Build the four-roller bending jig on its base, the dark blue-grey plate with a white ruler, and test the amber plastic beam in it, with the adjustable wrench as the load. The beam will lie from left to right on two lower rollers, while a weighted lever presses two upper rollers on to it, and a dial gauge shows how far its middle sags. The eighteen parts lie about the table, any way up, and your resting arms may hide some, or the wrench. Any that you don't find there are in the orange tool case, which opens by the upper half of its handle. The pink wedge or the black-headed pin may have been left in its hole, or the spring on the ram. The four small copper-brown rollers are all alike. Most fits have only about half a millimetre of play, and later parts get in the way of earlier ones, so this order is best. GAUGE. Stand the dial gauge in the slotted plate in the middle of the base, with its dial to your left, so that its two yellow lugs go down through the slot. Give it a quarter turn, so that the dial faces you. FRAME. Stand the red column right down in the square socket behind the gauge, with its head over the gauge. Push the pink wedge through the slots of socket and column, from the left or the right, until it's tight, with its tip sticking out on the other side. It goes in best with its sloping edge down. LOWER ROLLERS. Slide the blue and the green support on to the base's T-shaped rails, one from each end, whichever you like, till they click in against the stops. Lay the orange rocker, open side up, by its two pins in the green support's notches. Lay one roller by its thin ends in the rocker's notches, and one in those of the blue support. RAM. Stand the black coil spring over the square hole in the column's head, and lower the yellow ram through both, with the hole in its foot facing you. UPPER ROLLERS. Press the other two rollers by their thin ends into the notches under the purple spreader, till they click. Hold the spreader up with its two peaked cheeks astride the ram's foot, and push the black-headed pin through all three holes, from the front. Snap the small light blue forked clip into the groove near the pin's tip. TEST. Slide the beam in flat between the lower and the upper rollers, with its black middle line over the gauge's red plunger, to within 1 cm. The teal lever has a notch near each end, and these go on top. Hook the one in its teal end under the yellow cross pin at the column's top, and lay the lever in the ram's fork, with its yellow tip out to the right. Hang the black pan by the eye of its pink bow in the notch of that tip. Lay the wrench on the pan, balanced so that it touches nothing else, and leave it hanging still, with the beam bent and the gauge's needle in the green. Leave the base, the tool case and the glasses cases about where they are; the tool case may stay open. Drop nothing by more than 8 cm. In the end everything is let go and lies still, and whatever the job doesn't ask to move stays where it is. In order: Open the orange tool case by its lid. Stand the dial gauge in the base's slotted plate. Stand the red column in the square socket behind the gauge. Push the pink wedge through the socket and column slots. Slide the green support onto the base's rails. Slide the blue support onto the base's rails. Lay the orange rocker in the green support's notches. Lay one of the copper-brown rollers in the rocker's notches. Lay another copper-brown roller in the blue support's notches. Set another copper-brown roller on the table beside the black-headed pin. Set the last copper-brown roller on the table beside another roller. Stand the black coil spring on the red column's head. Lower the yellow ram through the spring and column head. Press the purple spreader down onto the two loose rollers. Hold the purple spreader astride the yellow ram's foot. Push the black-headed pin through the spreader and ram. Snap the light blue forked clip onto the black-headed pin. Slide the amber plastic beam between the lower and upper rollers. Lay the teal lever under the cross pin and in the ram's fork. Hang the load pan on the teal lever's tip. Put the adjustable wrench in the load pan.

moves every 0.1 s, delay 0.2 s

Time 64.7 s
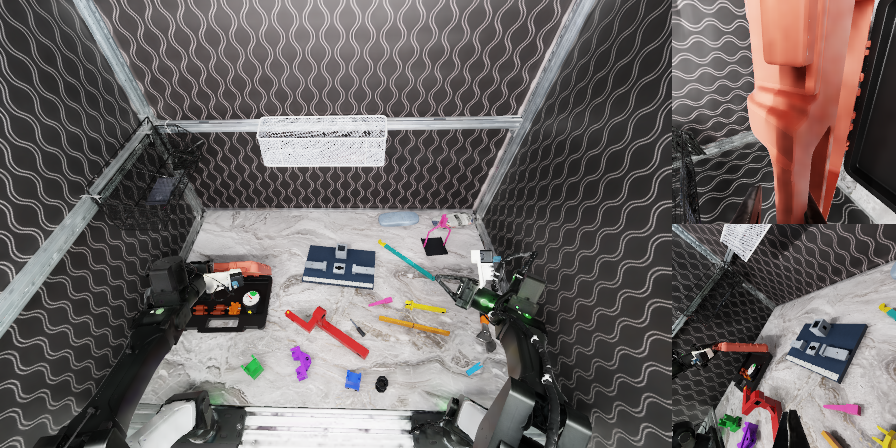C548 R561663349425516564553572544000 L408669363500549587500587451026

L500492513510500499500
L501494512510500499500
L502494512510500499500
L503495512509500499500
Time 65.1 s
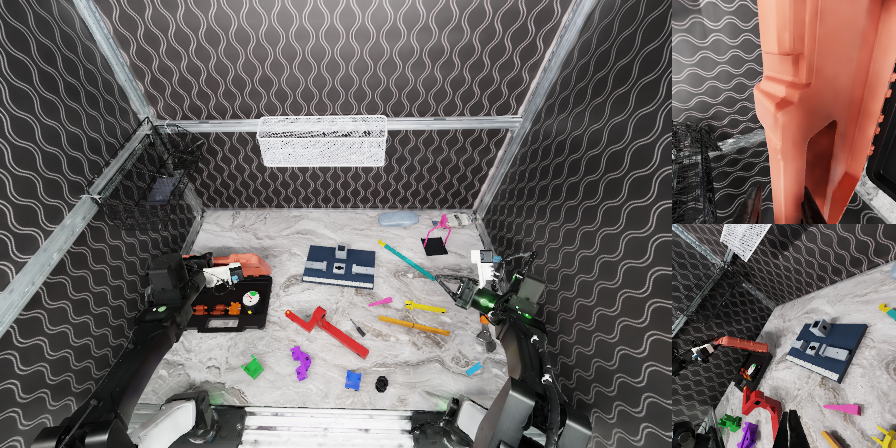C548 R561663349425516564553572544000 L408666368499542591499591458026

L503495512509501499500
L503496511509501499500
L503496510509500498500
L504497507507500498500
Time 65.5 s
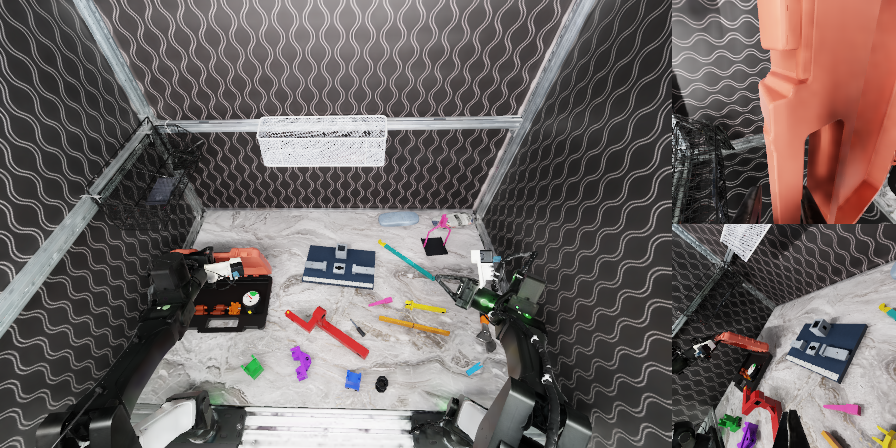C548 R561663349425516564553572544000 L408664371499535594499594465026

L504499506506500498500
L503500506506500498500
L503502505505500498500
L503505503503500498500
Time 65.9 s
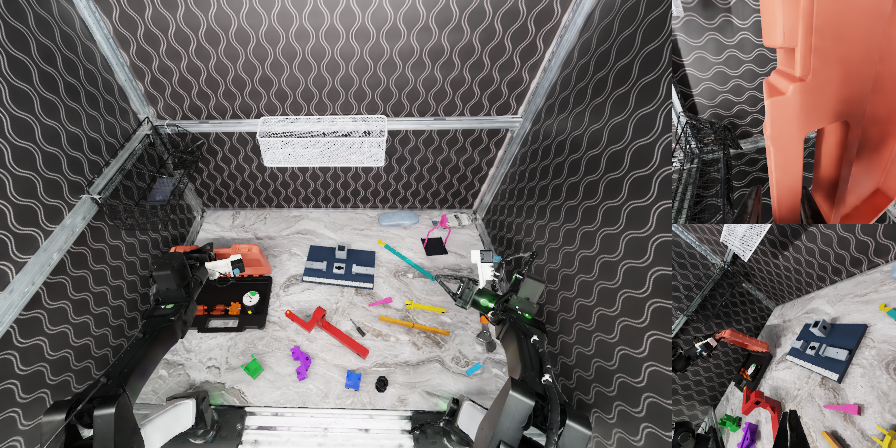C548 R561663349425516564553572544000 L407664374499530595499595470026

L503505501
L503506499
L503506499
L503506498
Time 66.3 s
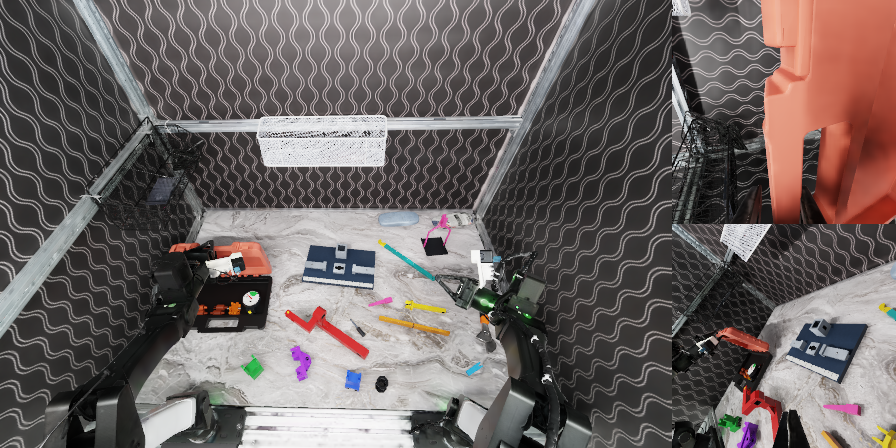C548 R561663349425516564553572544000 L407663375499527596499596473026

L503506498
L503506498
L503506498
L503506499
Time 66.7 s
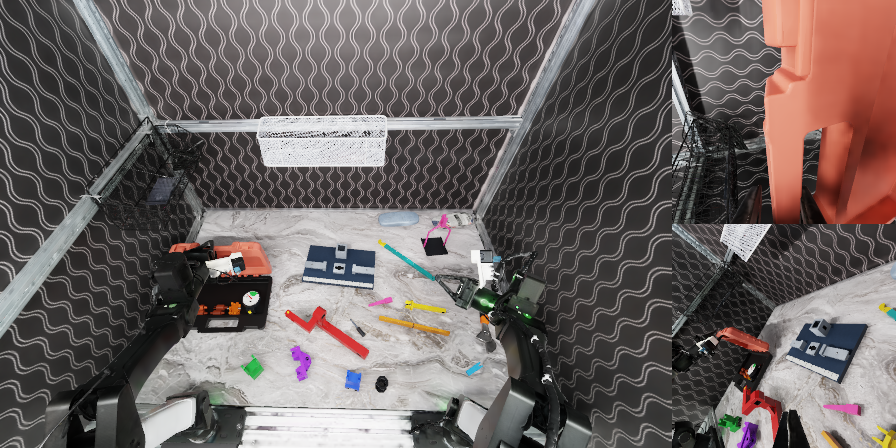C548 R561663349425516564553572544000 L407663375499526596500596474026

L503506499
L502506499
L502506499
L502506499
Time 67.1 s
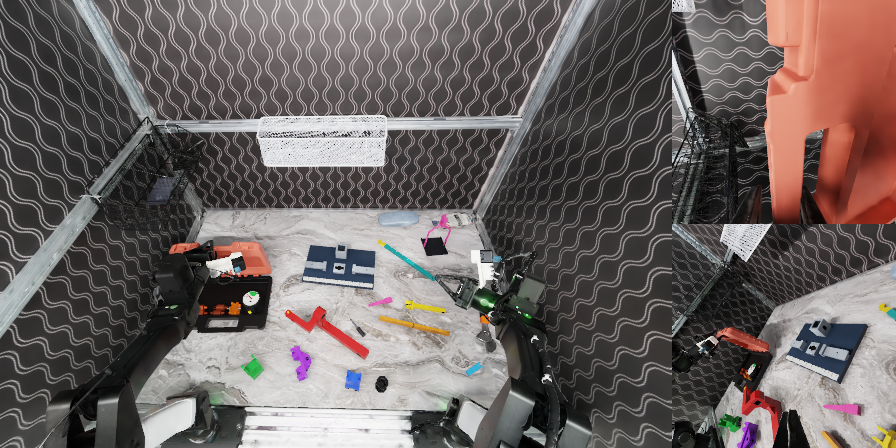C548 R561663349425516564553572544000 L407663375498525597501597475026

L502505499
L502505499
L501506499
L501505499
L500505499
L500505499
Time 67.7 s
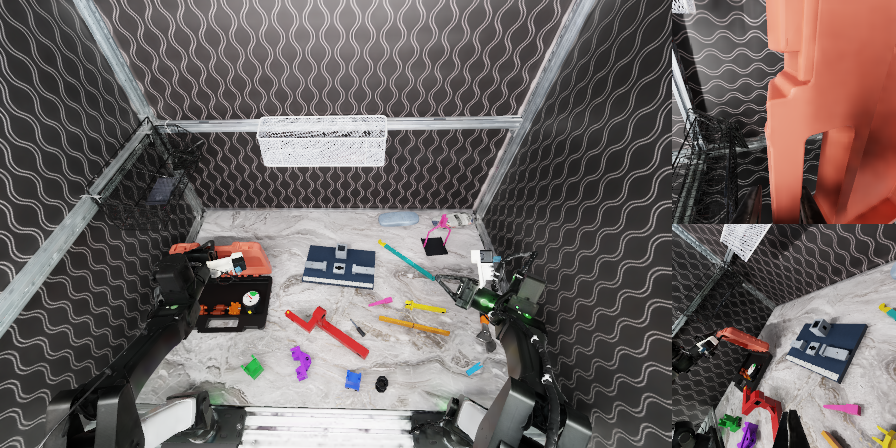C548 R561663349425516564553572544000 L408663375498525597501597475026

L500505499
L500505499
L499505499
L499504499
L500503499
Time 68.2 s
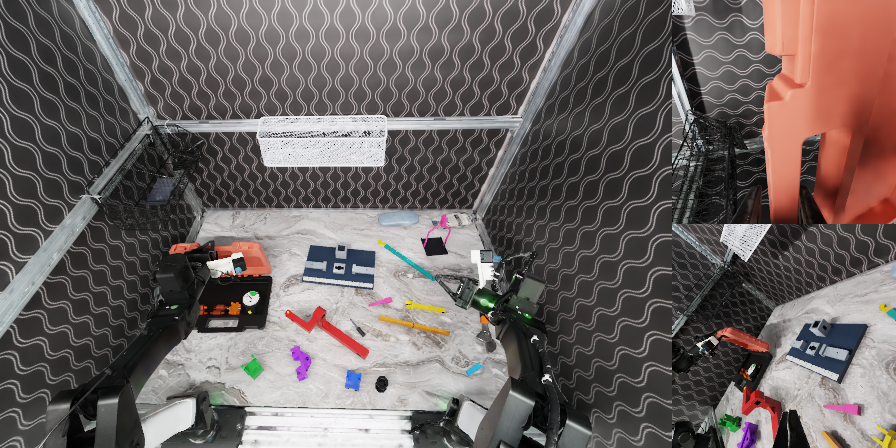C548 R561663349425516564553572544000 L408664375499526596501596474026

hold
hold
hold
L499500500500500501495
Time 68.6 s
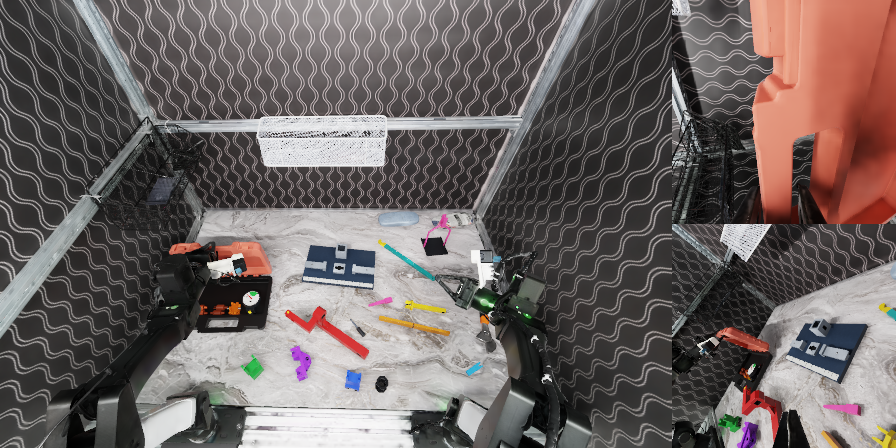C548 R561663349425516564553572544000 L408665375499527596501596473026

L499500500500500501495
L500500500500500501495
L500502500499500500495
L500502499499500500495
L499502499499500500495
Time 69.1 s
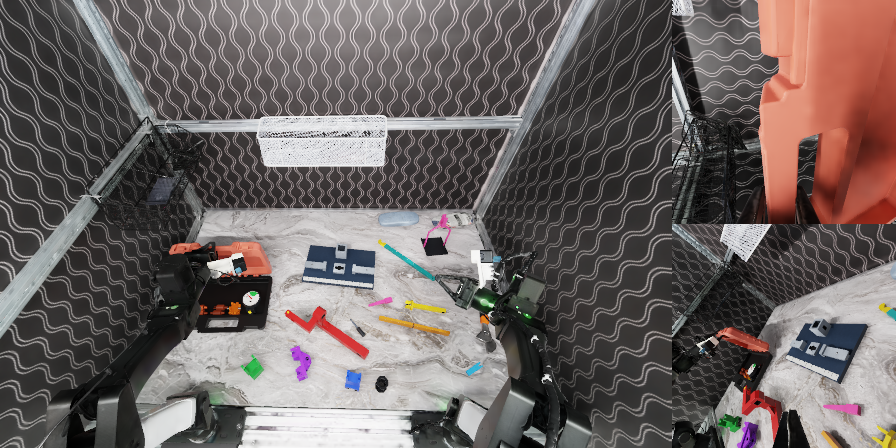C548 R561663349425516564553572544000 L408664375499526597501597474020

L500502499499500500508
L500502499
L501502499
L500502499
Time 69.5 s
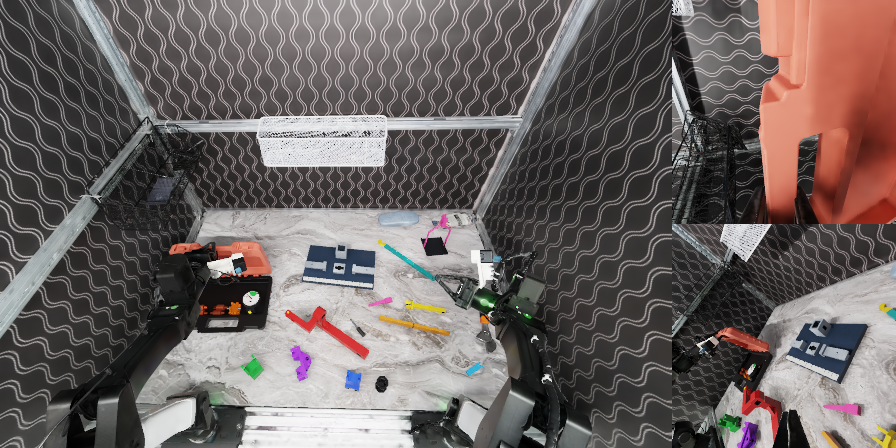C548 R561663349425516564553572544000 L408664375499526597501597474019

L500502499
L500502499
hold
hold
L500502500
L500502500
hold
L499502499
hold
hold
hold
L501502500
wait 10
L499498501502500501500
L499494503505500501500
L500492505509500501500
L500490508513501501500
L500489510515501501500
L499489511516500501500
L501489510515501501500
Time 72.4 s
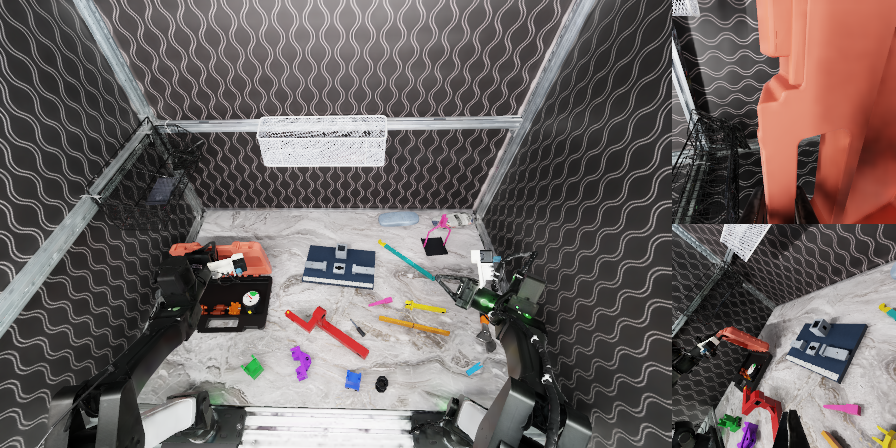C548 R561663349425516564553572544000 L408664377499519598500598481019

L500489510515500501500
L500490510515500500500
L500491510515500500500
L499491510514500500500
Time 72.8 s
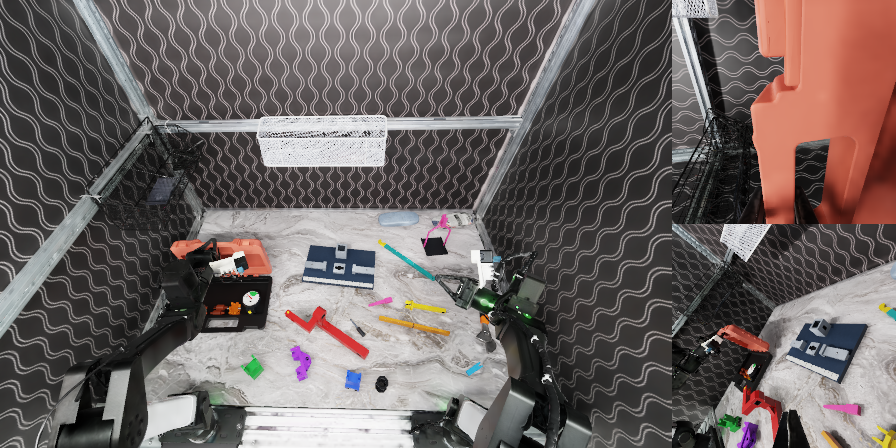C548 R561663349425516564553572544000 L408664379500510600499600490019

L499492510513500500500
L499493510511500499500
L499495510510499499500
L499496511509499499500
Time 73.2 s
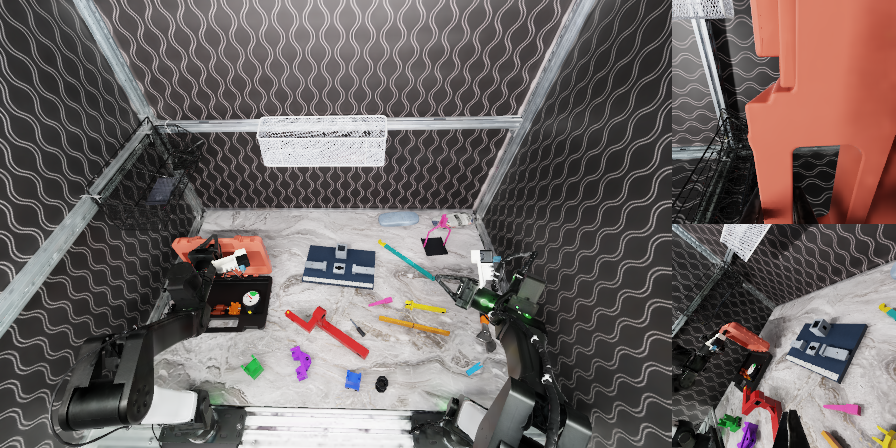C548 R561663349425516564553572544000 L408663383500499600499600501018

L499498512507499499500
L500500514505500499500
L500501514504500499500
L500502514503500499500
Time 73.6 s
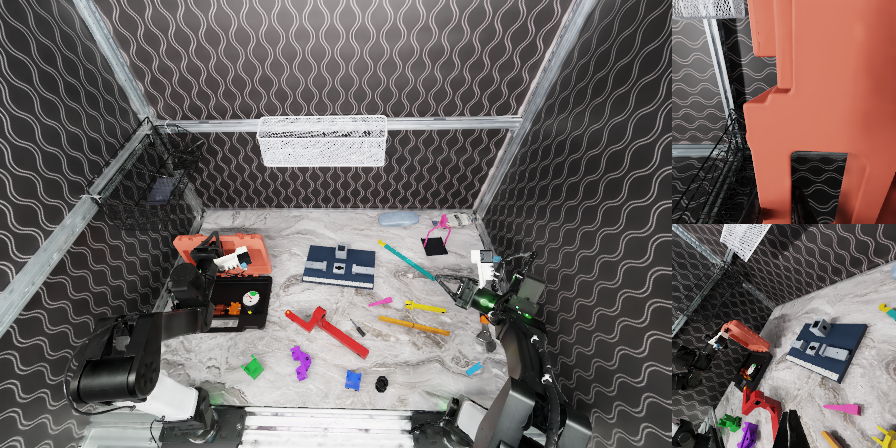C548 R561663349425516564553572544000 L408664386500493600499600507019

L500502513
L500502510
L500502510
L500503510502500499500
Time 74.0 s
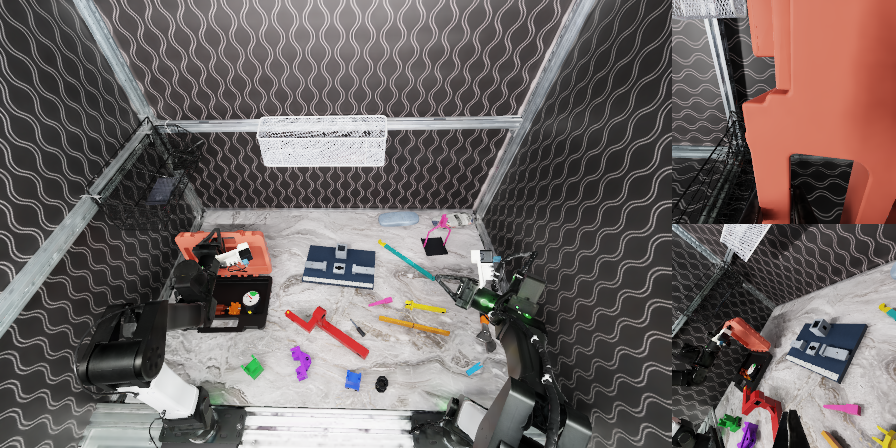C548 R561663349425516564553572544000 L408664390500492600499600508019

L500502509
L500503508
L500503507
L500503506
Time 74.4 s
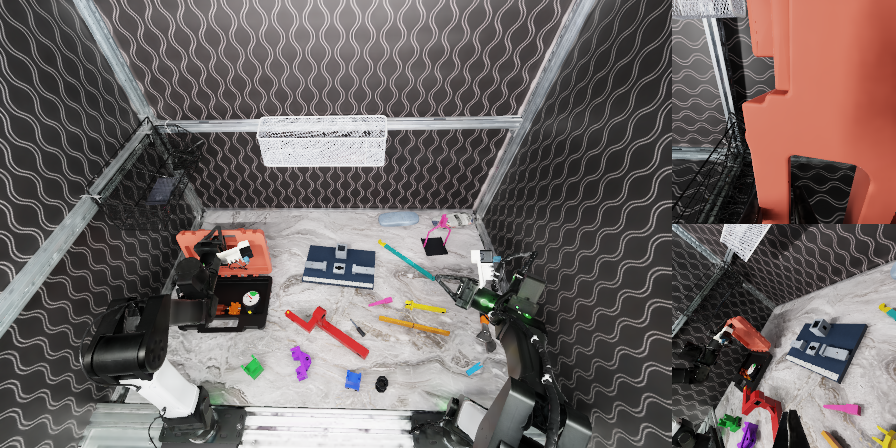C548 R561663349425516564553572544000 L408664392501491600499600509019

L500503504
L500503503
L500503503
L500502503
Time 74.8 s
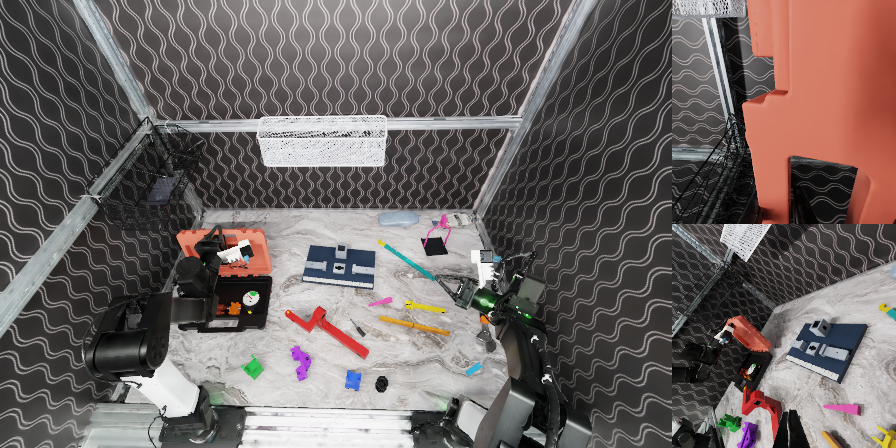C548 R561663349425516564553572544000 L408664392501490600499600510019

L500502502
L500502500
L500502500
hold
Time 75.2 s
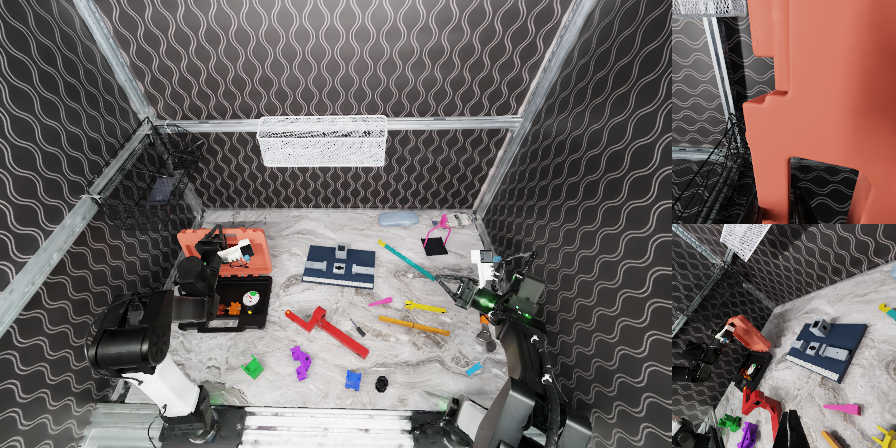C548 R561663349425516564553572544000 L408664393500489599500599511019

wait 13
L500503502498500500506
L500506503
L500507508496500500500
L500508511495500500500
L499511516493500500500
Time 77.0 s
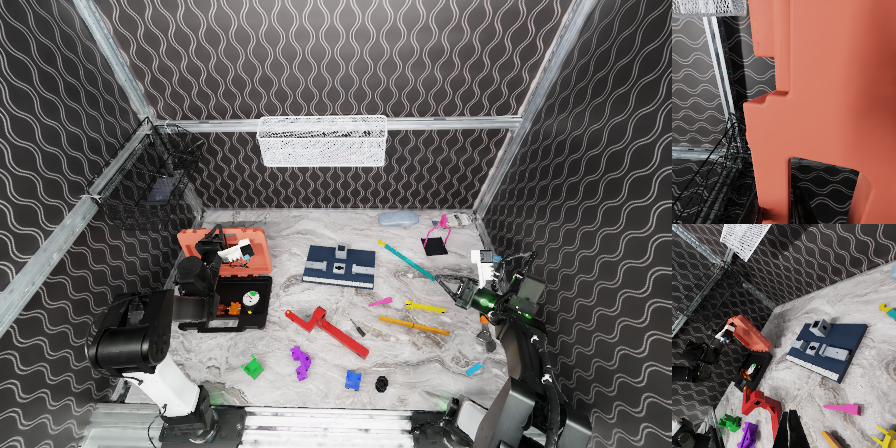C548 R561663349425516564553572544000 L408665394500489599500599511019

L499513518492500500500
L499517520490500501500
L499520521488500501500
L499524520486500500500
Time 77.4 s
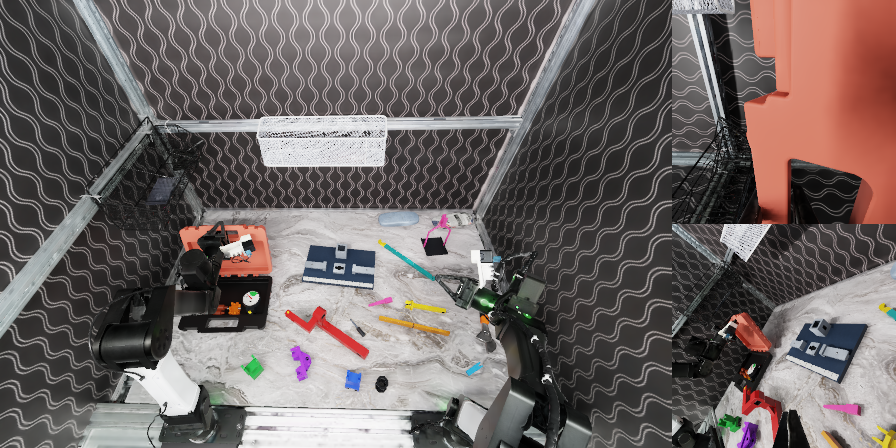C548 R561663349425516564553572544000 L408666399500495600501600505019

L499526520483500500500
L499529518481500500500
L499530517479500500500
L499531516479500500500
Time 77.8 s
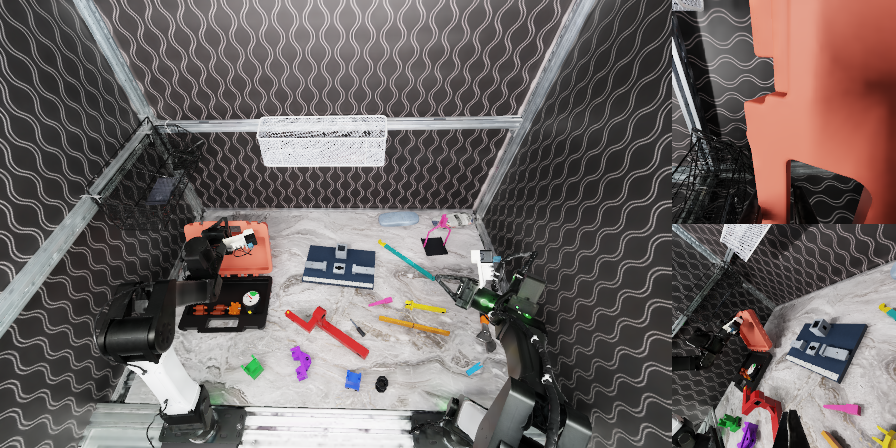C548 R561663349425516564553572544000 L408670406500507600501600493019

L499531514479500500500
L499532513479500500500
L499532512479500500500
L499533510479500500500
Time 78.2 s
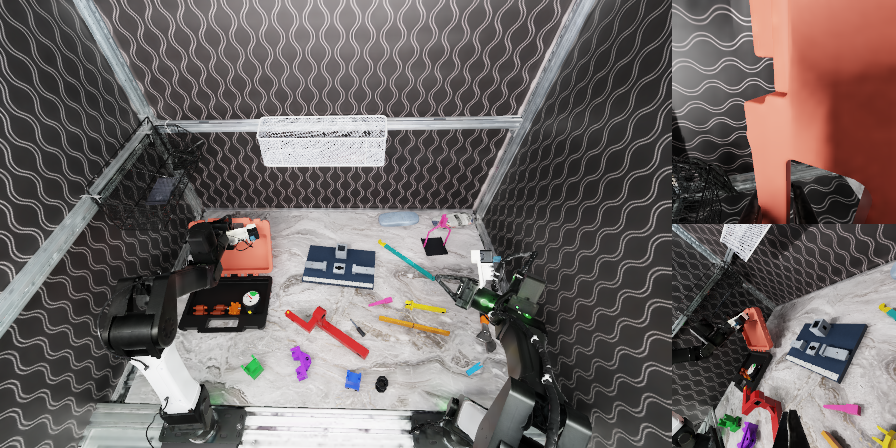C548 R561663349425516564553572544000 L408675412500524597501597476019

L499533509479500500500
L499534507479500500500
L499534506479500500500
L499534504479500500500
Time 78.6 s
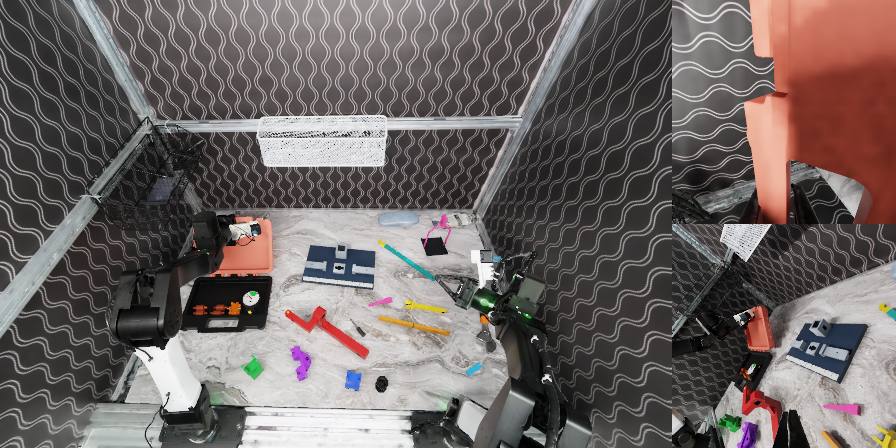C548 R561663349425516564553572544000 L408683418500542591501591458019

L499532504479500500500
L500528504481500500500
L500521506483500500500
L500514508486500500500
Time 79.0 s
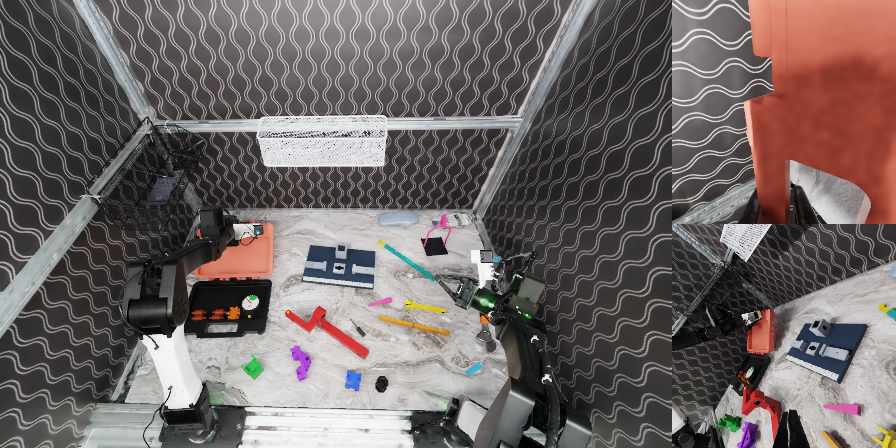C548 R561663349425516564553572544000 L407695420499563578502578437019

L500508510489501500500
L500502512491501500500
L500499513492501500500
L500497514494501500500
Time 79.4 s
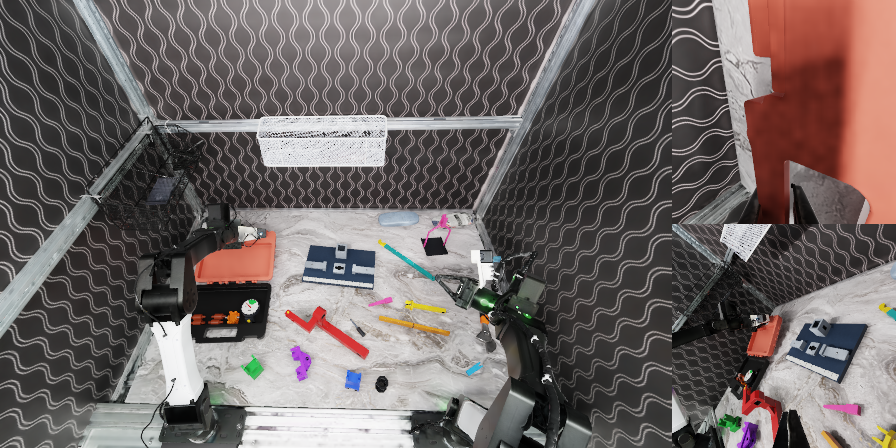C548 R561663349425516564553572544000 L407705420499577563502563423019

L500494514496501500500
L500490515498501500500
L500489516499501501500
L500487516
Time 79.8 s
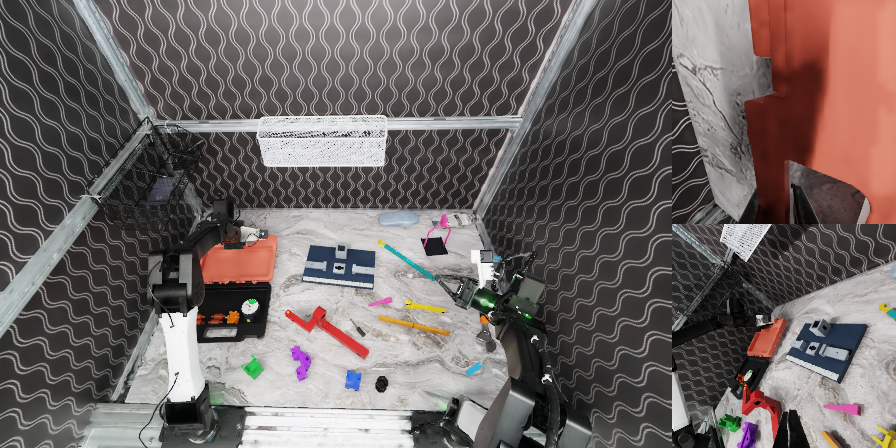C548 R561663349425516564553572544000 L407711420499585553502553415019

L499487516503501501500
L500487516504501500500
L500487517504501500500
L500487518505501500500
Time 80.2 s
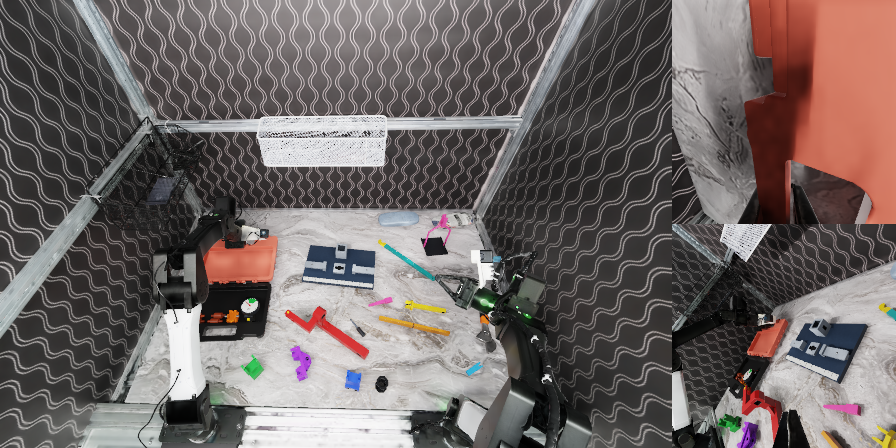C548 R561663349425516564553572544000 L407712421499588548502548412019

L499487519505501500500
L499485520506501500500
L499485522508501501500
L499485522509501501500
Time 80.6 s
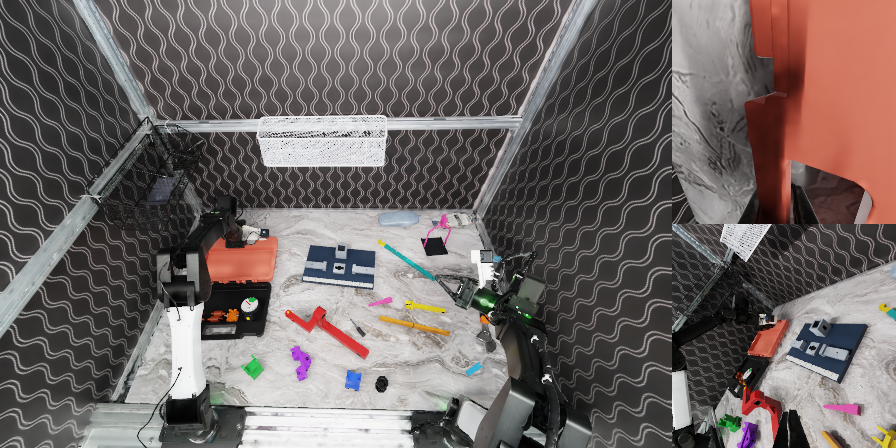C548 R561663349425516564553572544000 L407714421499590543502543410019

L499484522510501501500
L499484522510501501500
L499484522510501501500
L499484522510501501500
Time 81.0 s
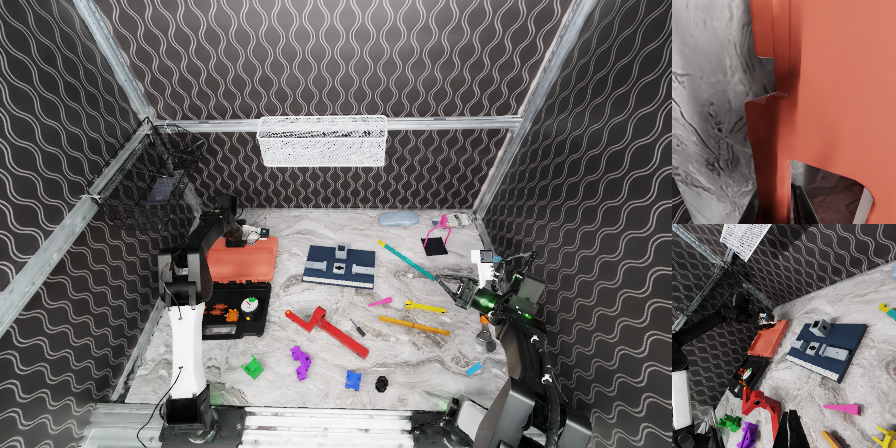C548 R561663349425516564553572544000 L407714421499590543502543410019

L499484522511501501500
L499485521511501500500
L499485521511501500500
L500485521510501500500
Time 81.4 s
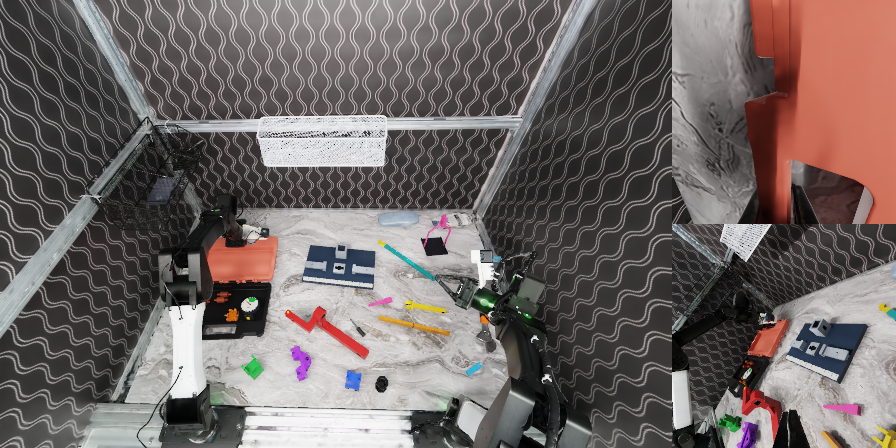C548 R561663349425516564553572544000 L407714421499591542502542409019

L499486520510501500500
L499486518509501500500
L500488514508501500500
L500491510506500500500
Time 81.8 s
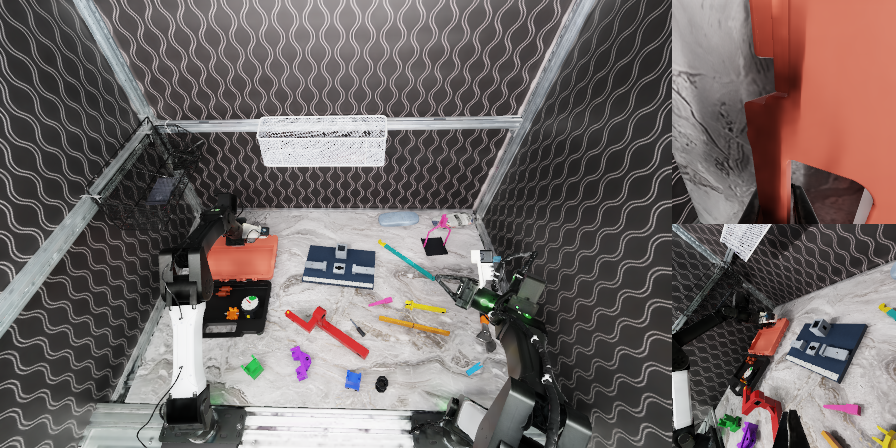C548 R561663349425516564553572544000 L407712424499589546502546411019

L500493506504500500500
L499495502
L499497499
L500499497
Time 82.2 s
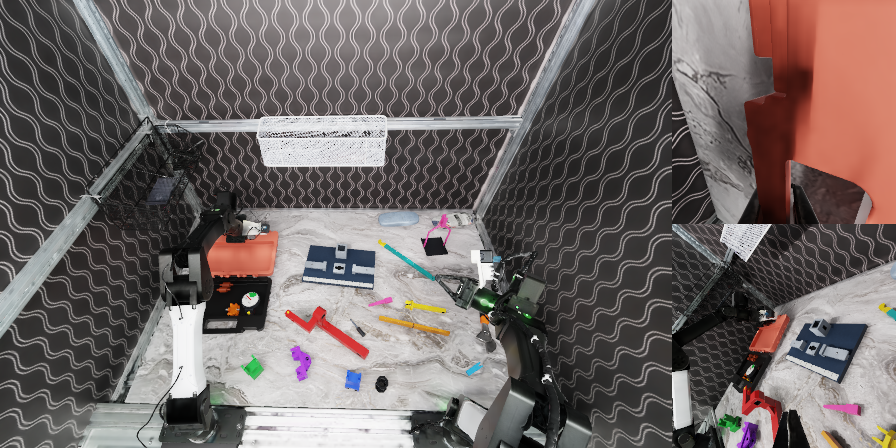C548 R561663349425516564553572544000 L408711427500586551501551414019

L500499497
L500499497
L500499497
L500499497
L500499497
L500499497
L500499497
L500499497
L500502498498500500490
L502504500497501500490
L501504500497501500490
L501504500497501500514
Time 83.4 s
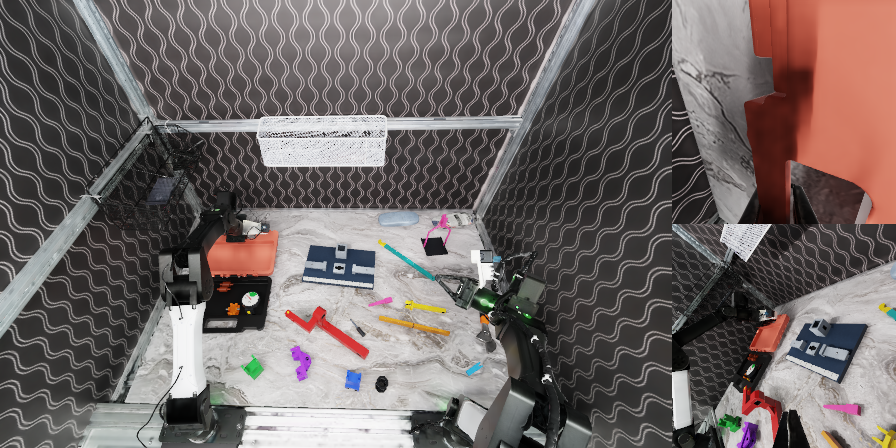C548 R561663349425516564553572544000 L408711427500586551501551414019

L501507499497501500511
L501510497496501500508
L501512496495500500500
L501512496495501500500
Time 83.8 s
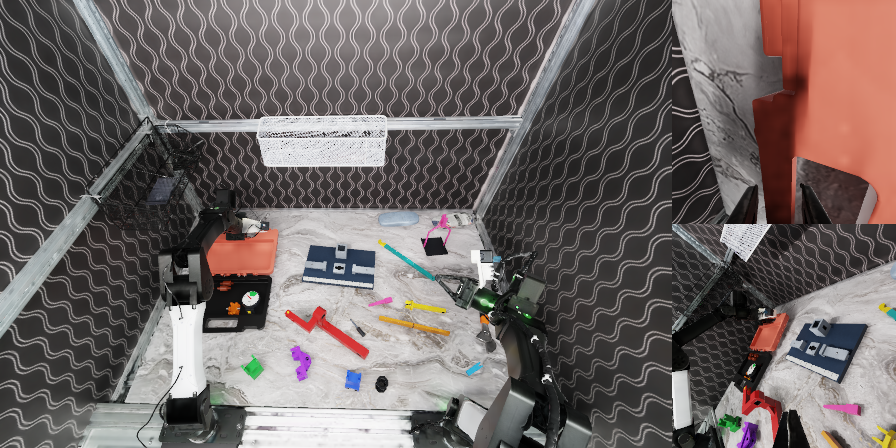C548 R561663349425516564553572544000 L408708428500585552501552415030

L501512496496501500500
L501513495496500500500
L501510495497500499500
L501507496
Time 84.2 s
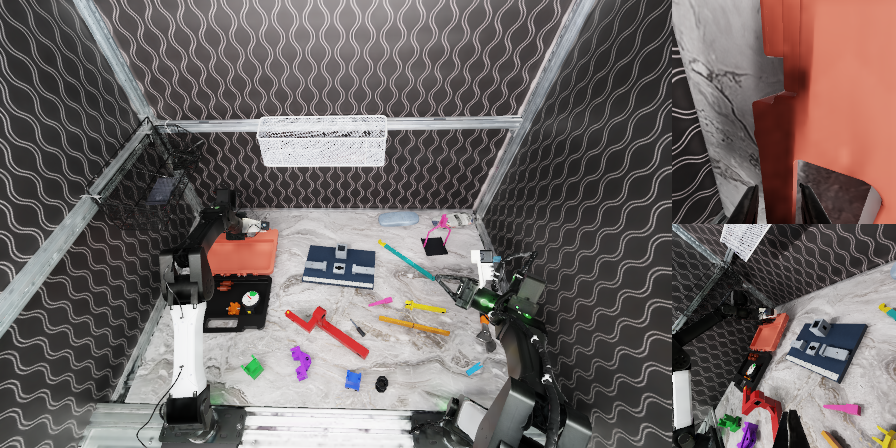C548 R561663349425516564553572544000 L408710428500586551500551414030

L501503498
L501502499
L501502498
L501502499
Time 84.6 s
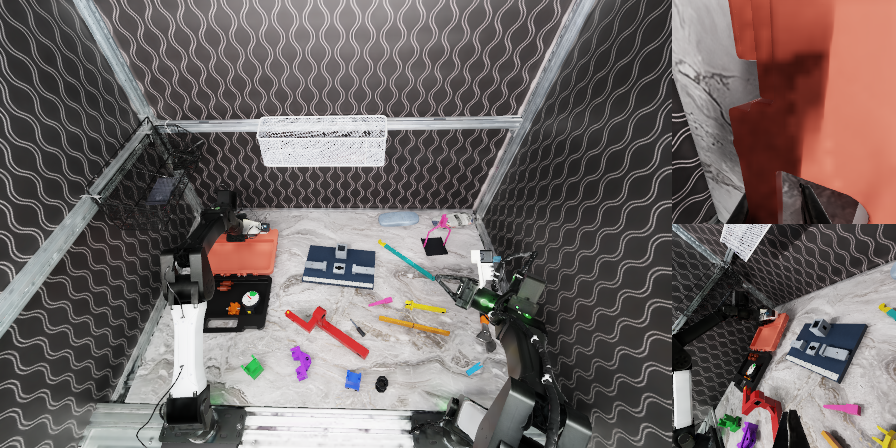C548 R561663349425516564553572544000 L408711427500587549501549413030

L501502499
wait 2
L500499498
L500497496
L500491492499500500500
L499485488
L499473484498499500500
L499463482498498499500
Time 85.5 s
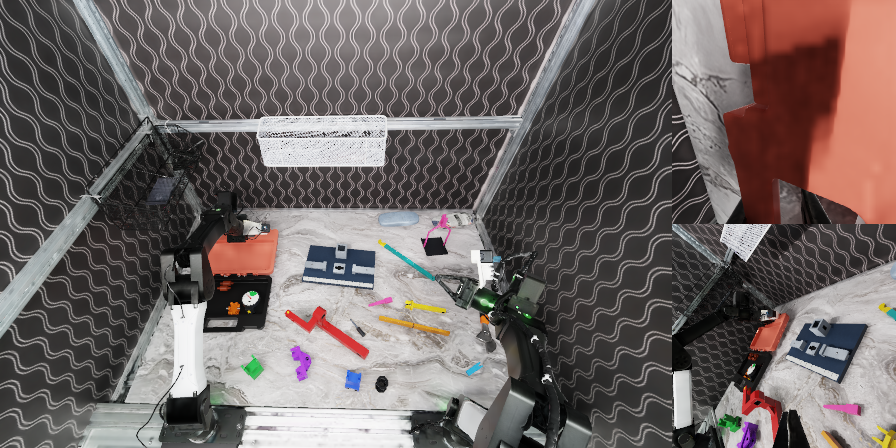C548 R561663349425516564553572544000 L408712427500586551500551414030

L503456479500495496500
L505449477502491493500
L508450470504486489507
L510453467506481486507
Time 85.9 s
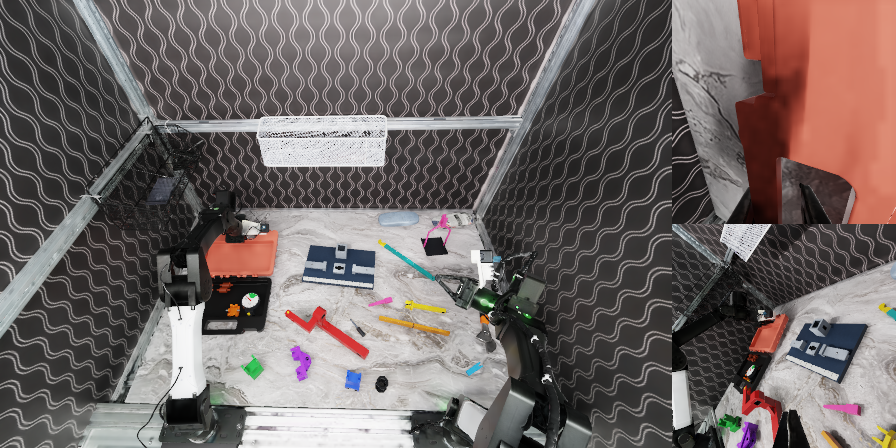C548 R561663349425516564553572544000 L408706421501588548506548413031

L512460466508478484510
L513464469509477483506
L513465474511476482509
L512464476512475482506
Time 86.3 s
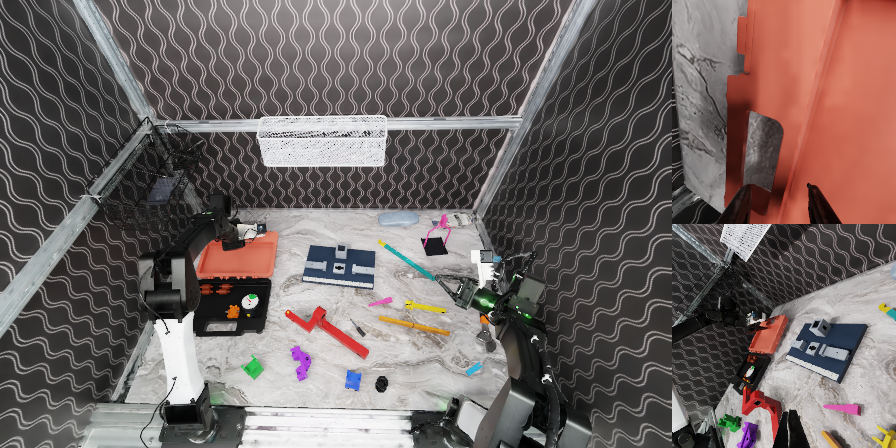C548 R561663349425516564553572544000 L412702406503588547529544415043

L512464477513475482509
L512466477513475483506
L512468477513475483509
L511470477513474483506
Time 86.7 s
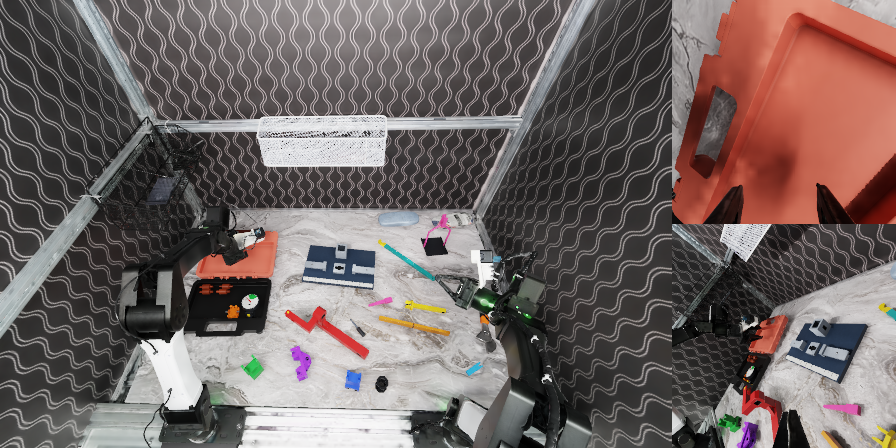C548 R561663349425516564553572544000 L415700395505587549551540424053

L510472476513474483509
L509474476513474483506
L508476476513473483508
L507477477513473484505
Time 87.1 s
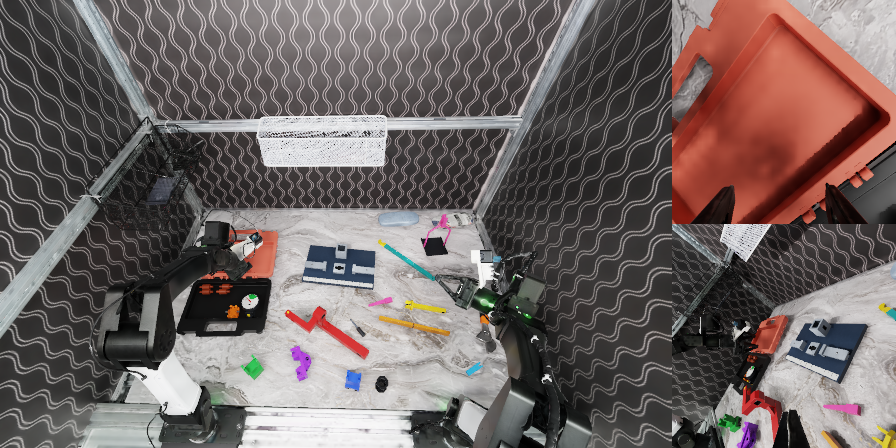C548 R561663349425516564553572544000 L419699382507584553572533439064

L507479477512473484500
L506481477512472484500
L505483476512472484500
L505485476512472484500
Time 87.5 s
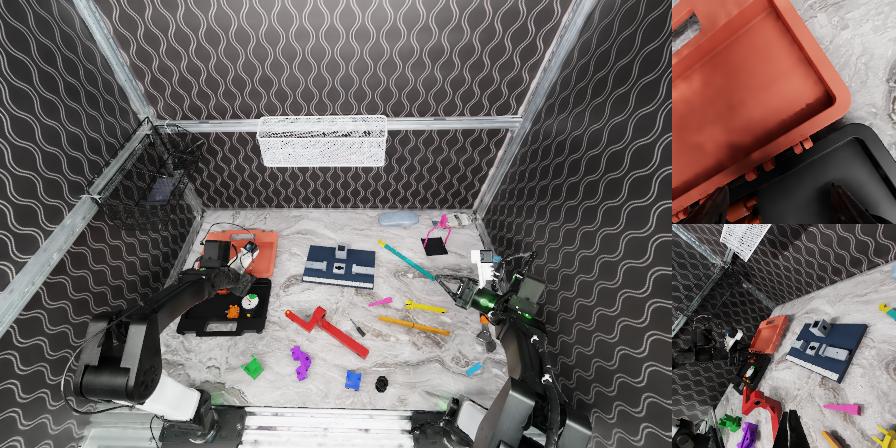C548 R561663349425516564553572544000 L423699369506582557588522458068

L501484488511478489500
L500484492511480490500
L499485494511482491500
L501487490510483492500
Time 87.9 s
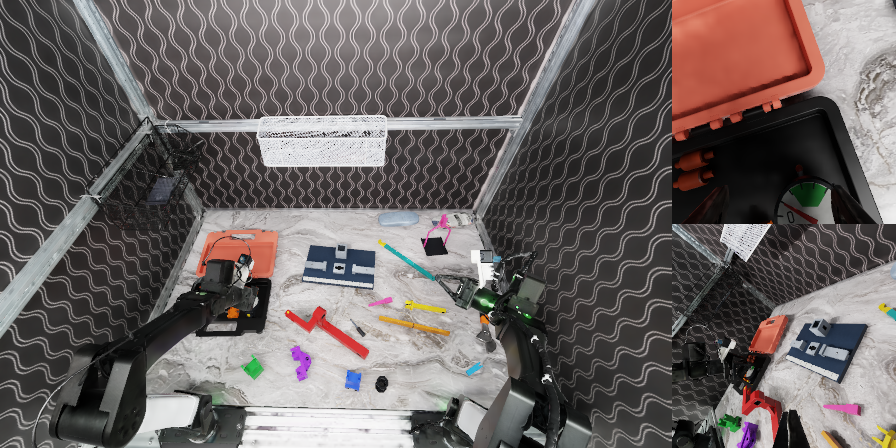C548 R561663349425516564553572544000 L426700359505579561597511479068

L500487492510485493500
L499486497510487494500
L498487499509488495500
L498487501509490496500
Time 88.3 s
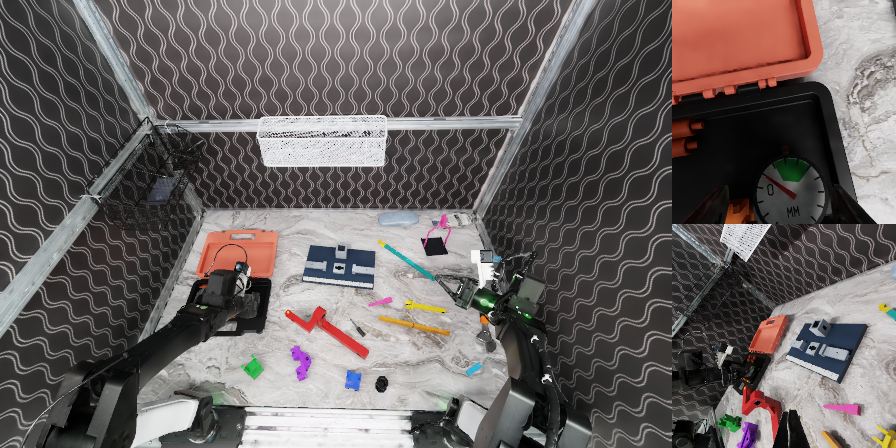C548 R561663349425516564553572544000 L427702353504578562599505488068

L498486502509491497500
L498486502508493498500
L499486502508494498500
L499486503508495499500
